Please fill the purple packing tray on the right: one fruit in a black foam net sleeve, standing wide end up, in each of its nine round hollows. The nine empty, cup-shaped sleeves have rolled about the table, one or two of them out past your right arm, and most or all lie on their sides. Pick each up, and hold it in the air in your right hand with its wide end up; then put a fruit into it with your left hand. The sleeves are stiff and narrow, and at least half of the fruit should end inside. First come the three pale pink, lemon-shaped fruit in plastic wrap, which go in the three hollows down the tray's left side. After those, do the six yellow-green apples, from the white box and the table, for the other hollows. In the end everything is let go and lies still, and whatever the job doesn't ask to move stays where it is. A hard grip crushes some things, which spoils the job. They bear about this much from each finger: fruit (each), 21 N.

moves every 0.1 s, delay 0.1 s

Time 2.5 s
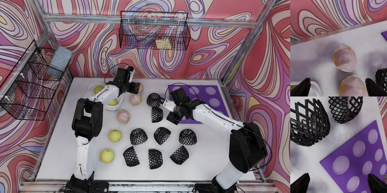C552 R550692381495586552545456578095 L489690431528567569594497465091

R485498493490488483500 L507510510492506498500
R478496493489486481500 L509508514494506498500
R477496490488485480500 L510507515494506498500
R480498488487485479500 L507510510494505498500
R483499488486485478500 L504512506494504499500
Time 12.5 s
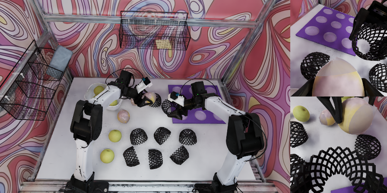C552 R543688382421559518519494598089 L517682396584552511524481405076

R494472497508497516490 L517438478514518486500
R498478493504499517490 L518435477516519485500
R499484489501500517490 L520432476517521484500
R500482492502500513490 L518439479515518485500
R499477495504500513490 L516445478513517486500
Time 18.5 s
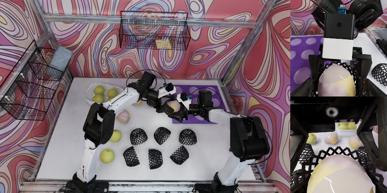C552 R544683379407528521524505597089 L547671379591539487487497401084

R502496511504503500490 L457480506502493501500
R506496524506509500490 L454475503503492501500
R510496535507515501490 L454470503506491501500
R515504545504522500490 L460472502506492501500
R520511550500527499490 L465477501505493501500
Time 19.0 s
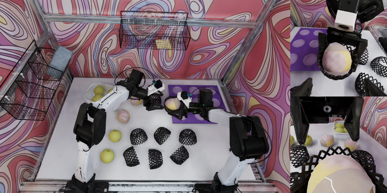C552 R544681383407525527528498596089 L532669383591542495498494400084

R522517551497529499490 L471482500505494501500
R523518551496530500490 L474485499504495501500
R522517551497530500490 L478485499504496500500
R522513552498530500490 L481482499505497500500
R523509554500531500490 L483482498505497500500
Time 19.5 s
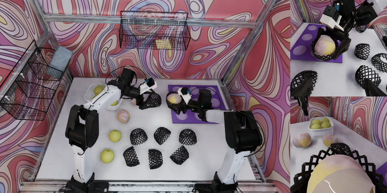C552 R549689398419529550553502585089 L523668384590544502505494400084

R525506555501531500490 L484482498505497500500
R526505555502532500490 L484482497505497499500
R525505554503531500490 L484482498505497499500
R524505553503531500490 L485483498505498499500
R524504553504531500490 L486482499505498499500
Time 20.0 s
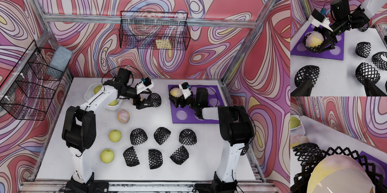C552 R556695416438532572576503565089 L518667385589545506509495401084

R525502552504532500490 L489483498505499499500
R526501551505532500490 L491483497505499499500
R524500549505530501490 L493484496505499499500
R522501547505528502490 L493484496505500499500
R518499533504522502490 L494483497505500499500
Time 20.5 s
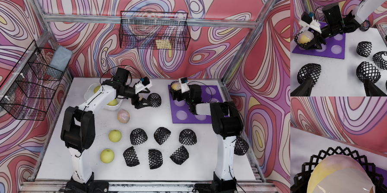C552 R561700433462532586592501540089 L517667385589546507510495401084

R517503526504519501490 L494483497505500499500
R516506522503518501490 L495484497504500499500
R515508522503517501490 L497489498503500499500
R513510517503514501490 L499497499
R511509511503512501490 L500503500
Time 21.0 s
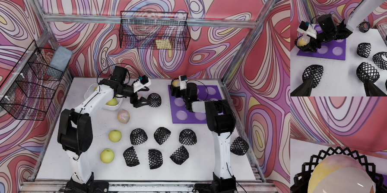C552 R564704442474532591596501527089 L515662384589544509511500401084

R510505509503510501490 L500504500
R508501509505509501490 L500504500
R507497510506509501490 L500504500
R507496510506508501490 L500504500
R506497508506508501490 L500503500
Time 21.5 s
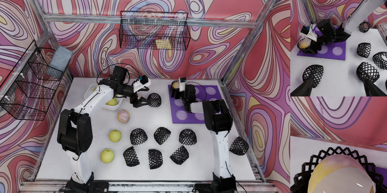C552 R565710443478534591597501523089 L515662384589544509511500401084

R506495508507507501490 L501503501
R506494507506507501490 L501502501
R505494506506507501490 L501502501
R505494506505507501490 L501502501
R505494506505507501490 L501502501
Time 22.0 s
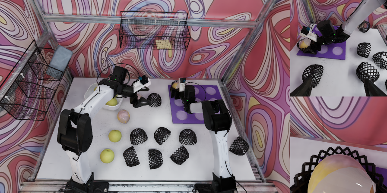C552 R566711444479533592598501522089 L515662384589544509511500401084

R505494506505506501490 L501502501
R505494505504505501490 L501502501
R504493504503504500490
R504493503503503500490
R502495502
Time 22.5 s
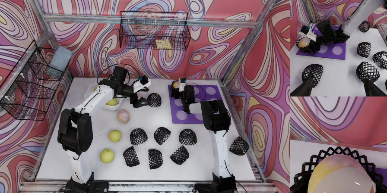C552 R567711445483530594598501517089 L515663384589545509511499401084

R501497501
L500498500
hold
L500498500
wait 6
R499504499 L499500500499498501506
R499507499 L497501500498496501506
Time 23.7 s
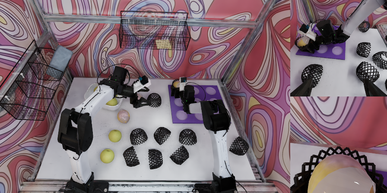C552 R567709445484528595599501516089 L515663384589545509511499401085

R499510499 L493504501495491504500
R499512499 L489508502492486506500
R499508499 L485511502490481509500
R499504500 L483509501489478511500
R500504499499500500514 L481505501490477511500
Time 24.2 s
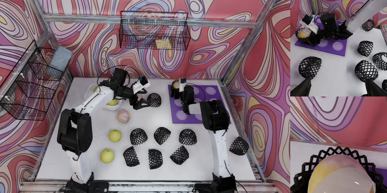C552 R567712445484528595599501516089 L513668385585551513522489403089

R500505499499500500508 L481504500489476511500
R500504499499500500506 L480508498487475511500
R500509498 L479511497486475511500
R500513496496500499500 L478513496485475512500
R500514496496500499500 L479513494485475512500
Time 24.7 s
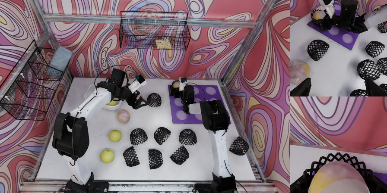C552 R567709446484525595599501516095 L506670387573563526549479415089

R500513496496500499500 L479513493485476512500
R500513496496500499500 L479510493485476512500
R500513496496500499500 L478508493486476512500
R501511496497500500500 L478506495487475512500
R501508495 L479504496488476512500
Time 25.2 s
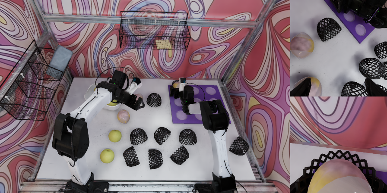C552 R567711446484527595599501516095 L499677385556578528572471437089

R502507494 L479505497488476513500
R503504488 L479508496487476513500
R503499483 L479513496485476513500
R504486476 L478518495484476514500
R506480469 L477519494483476514500
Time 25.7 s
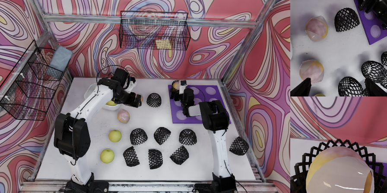C552 R567714442484528595599501516095 L493678385539588527589472463089

R509471467497500498500 L477517494484476514500
R512460469497500498500 L476514493485476514500
R510457480 L480511494488481512500
R513457479498499496500 L480511493488481512500
R516465474494497493500 L479512492487480513500
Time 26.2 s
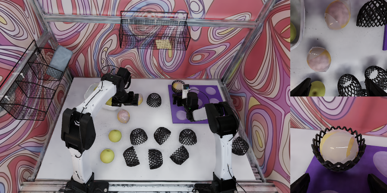C552 R570710429485536592599501516095 L487683384523596518597479491089

R522476464488496490500 L478513495486479513500
R526480461487495489500 L478514496486478514500
R519483473491496492500 L481511495489484511500
R518487470490495491500 L480512496491484511500
R518490466489494490500 L480512497492485511500
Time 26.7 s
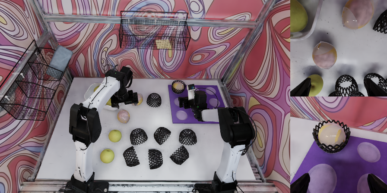C552 R577705417487550586598494519095 L484687385512599509598487514089

R515489471491495492500 L483509499494488510500
R517483471492495492500 L485510498494490509500
R519483468491495491500 L485509495495492509500
R522484460488494490500 L485509495495493508500
R524483457487494489500 L486510495495494508500
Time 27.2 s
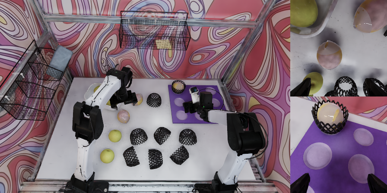C552 R582705407488562577596487525095 L481689386507600504597492525089

R524484456487493489500 L487511496496494508500
R524487454486493489500 L487511496496495508500
R523490452485493489500 L488511496497496507500
R523490452485493489500 L488512496497496507500
R523489452485493489500 L489511496497497507500
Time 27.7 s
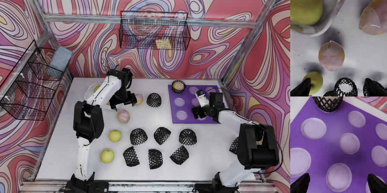C552 R593700391494577564592479533095 L480691386505600501595494530089

R524488453485493488500 L489511496497498507500
R525487454486493487500 L489511495497498507500
R525484456487493487500 L489510495497498507500
R526481458488494487500 L489509495498498507500
R527480459488494487500 L490509495497499507500
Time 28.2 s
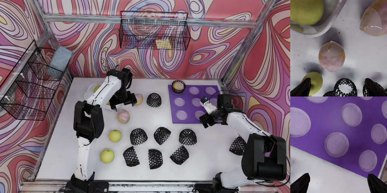C552 R601699375501588547586475544095 L480692386505600501595495531089

R528479460488494487500 L491508496498499506500
R528480459488494486500 L494504497498499504500
R528480459488494486500 L496502497
R527480458488494486500 L499500497
R528480459488494486500 L500500498
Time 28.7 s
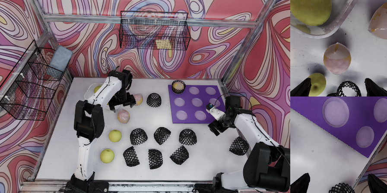C552 R611696361512594533579471554095 L477694385499600500595501532089

R528480459487494486500
R528481458487494486500
R528481458487494486500
R527481458488494486500 L501498501
R526482459488494487500 L501498501
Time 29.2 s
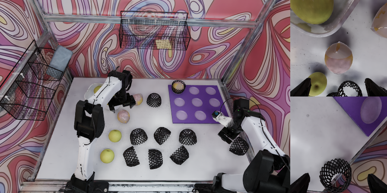C552 R622693347525595519571469563095 L477694384498600498595502533089

R517486469491495491500 L502498501
R515490470491496492500 L502498501
R513493471491496493500 L501498501
R513494470491497493500 L501498501
R510494473492497494500 L501498501
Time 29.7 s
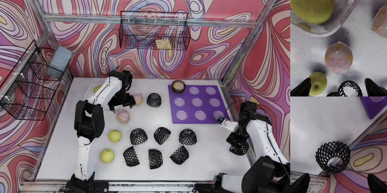C552 R629690339534593511565468569095 L477694384498600498595502533089

R508497477493497495500 L502498501
R507499479494498496500 L501499501
R507500481494499496500
R506499483495499496500
R505497486497499496500
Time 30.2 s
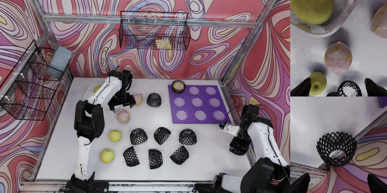C552 R632691334538592504562471573095 L477694384499600498595502533089

R504500488498499497500
R504501491
R504500492
R503497493
R502496493
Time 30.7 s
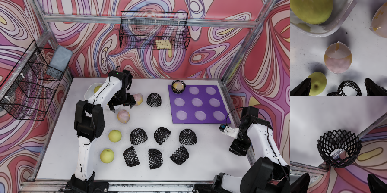C552 R633693332539592503561472574095 L477694384499600498595502533089

R501495493
R501495493
R501495492
R501496493
R500498494
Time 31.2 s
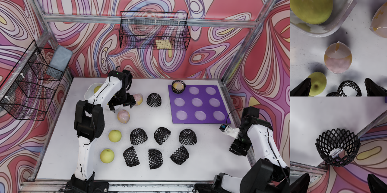C552 R633692332541591504561470574095 L477694384499600498595502533089

R499500496
R499501497
hold
hold
hold
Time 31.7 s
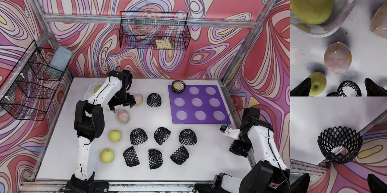C552 R633692331541591503560471574095 L477694385499600499595501533089

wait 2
R502503502 L502501501504501500500
R504506503 L505503503507501500500
R508513506502500500500 L507506505513501501500
R511518510503500499500 L507502510521500502500
R510522512 L506504507521499503500
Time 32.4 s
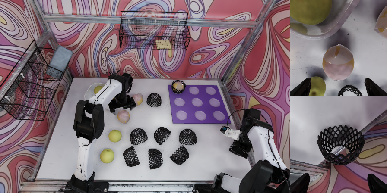C552 R635694330541591502561471573095 L477700384498600501595502532089

R508522513502499500500 L504507506518499503500
R506520513 L499514509513498503500
R505518512 L496520509509497502500
R504517512502499500500 L496520508506498502500
R504516511 L497519506504498501500
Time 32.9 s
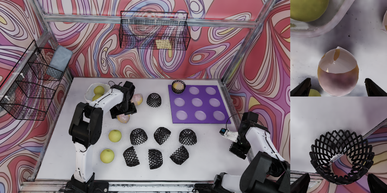C552 R637702331541591502561471574095 L478707382495599512595501532089

R504515511 L498515505503499501500
R503515510 L498514504
R502515511501499501500 L498511502
R500516510 L498509502
R500516509 L497508500
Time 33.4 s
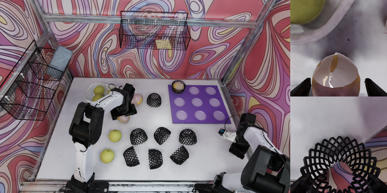C552 R638707333542591502561471574095 L478711383496599516595499532089

R500515509 L497507499
R500512508 L496507499
R500509508 L496507498
R500506507 L496506499
R500505506 L498504499
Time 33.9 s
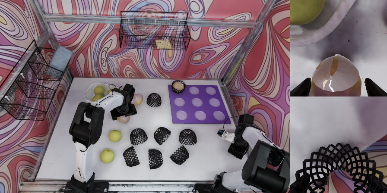C552 R638711334542591501561471574095 L478712383495599515595500532089

R499505505
R498505505
R498504504
R498502503
R499501502501499500486 L500500500500500500495
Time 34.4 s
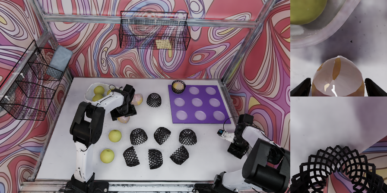C552 R639712335542591502561471574095 L477713383494599515594501533089

R499500502500499500486 L500500500500500500495
R499500501500499500492 L500500500500500500494
R499500500500500500493 L500500500500500500494
R499500500500500500493 L500500500500500500494
L500500500500500500494
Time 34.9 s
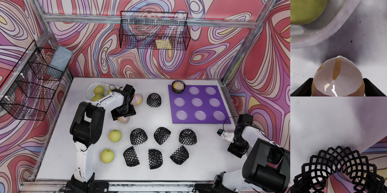C552 R638712335542591502560470574089 L477713383493599515594501533080

L500500500500500500494
hold
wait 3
R499496497 L501495499
R498493495499500501490 L503491498
R491486493499499503490 L505483498501503499500
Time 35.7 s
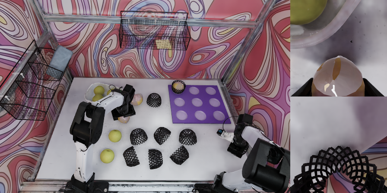C552 R638712335542591502560470574089 L477713383494599515594501533076

R486478492499499505490 L506474498503505498500
R478471503505497509490 L511466499506510496500
R474467515510496511490 L516458499509515493500
R468469524514495514490 L523454504514520489500
R464474526514495516490 L527453508517522487500
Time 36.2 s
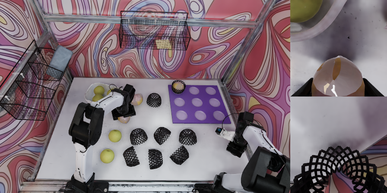C552 R631705336533594507560473576089 L478710382496599516596500527076

R472482518511497513490 L523462510515518489500
R471481518511497514490 L525465511515520488500
R468478520512496515490 L527465509516522487500
R462474525514494517490 L527461508518524486500
R460472528514494519490 L528455510520525484500
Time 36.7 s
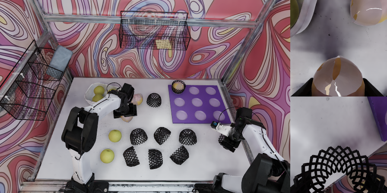C552 R620700342516597520559475576089 L484704381510596524599489506076

R459474527513494520490 L530452512521526483500
R458475526512494521490 L532452512522527483500
R457477525510494522490 L532453511521527483500
R457478525509494523490 L531453510521527483500
R457479526508493524490 L531451510522527483500
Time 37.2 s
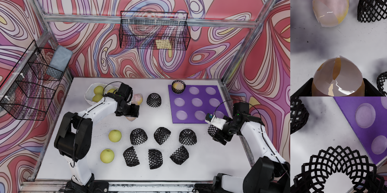C552 R605694351492594532558478578089 L491698381530590531594476477076

R457480526507493524490 L530450509523527482500
R457480528508493524490 L531448508523527482500
R457478529509493524490 L531447508523527481500
R457476531510493524490 L531445508524527481500
R458474533511493524490 L531444507524528480500
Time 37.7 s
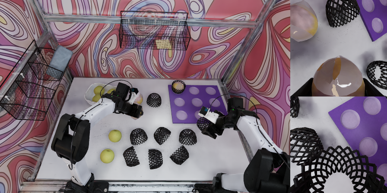C552 R590691358464587534556490583089 L499693381550581530581468450076

R458473534512492523490 L531443506524528480500
R458474533512492523490 L531442506525528480500
R457475531512491522490 L531441507525528480500
R456475529511490522490 L532439508526529479500
R455476527511489521490 L532439509526529479500
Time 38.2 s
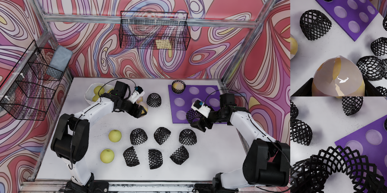C552 R575688367441573535549498587089 L506686380568569524559466427076

R455476526511488521490 L531442509526529479500
R456479524510488520490 L530446506524528480500
R457480522509488520490 L529448505524528480500
R460481520508489519490 L529447502523528480500
R464481518508490517490 L527448499522528480500
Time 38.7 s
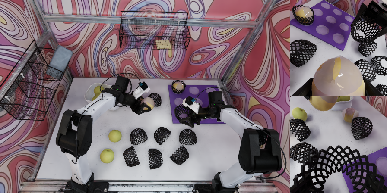C552 R558687372423557529537503593089 L514677382583554513533473409076

R475480516508493513490 L522453496518523483500
R479480515507494512490 L521455494517523483500
R482480514506494511490 L520457493516523484500
R484483512505495510490 L518459494515521484500
R485485510505495509490 L516461493514518485500
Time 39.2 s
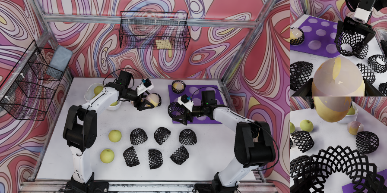C552 R550686375415546525530505595089 L520672383589545503512482402076

R487485509505496508490 L514462491512517485500
R488486508505496507490 L514461493512516486500
R489487508504496506490 L514461494512516486500
R489488508504496506490 L513463492511515486500
R489488509504496507490 L513465490510514486500
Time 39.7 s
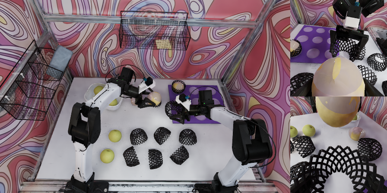C552 R546685376411541522526505596089 L523668384592540494498490401076

R491487508505496506490 L511467489508512487500
R494487508505497505490 L509468491507510488500
R496486507505498504490 L508468492506509489500
R497487507505498504490 L508469493506508489500
R497487506504498503490 L507469493506507489500
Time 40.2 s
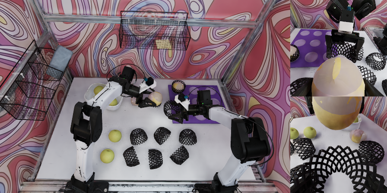C552 R544685377410538521524505597089 L524667384592538490493492401076

R497488506504498503490 L507470493506507489500
R498490505503498503490 L507472494505506490500
R498495503 L505475495505505491500
L503482495503504493500
L501489496502502496500
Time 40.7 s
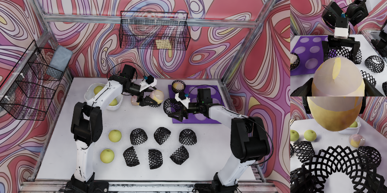C552 R543682379408535520522503597089 L526662383594532487488497401076

L500492497
L499494498
L499496498
L499496498
L499497498
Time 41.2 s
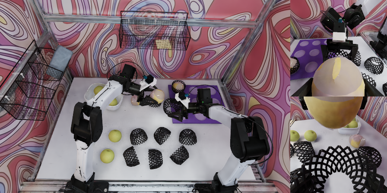C552 R543682379408534520522503597089 L526660382595530486486498401076

L499498499
hold
L499503500
L500504500
L500504500
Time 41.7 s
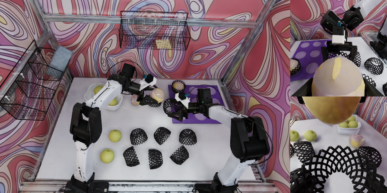C552 R543682379408534520522503597089 L526659382595529487486500401076

L500504500
L500504500
L500503500
L500502501
L500502501
hold
L506501501
L512501502501500500500
L525500502503500500500
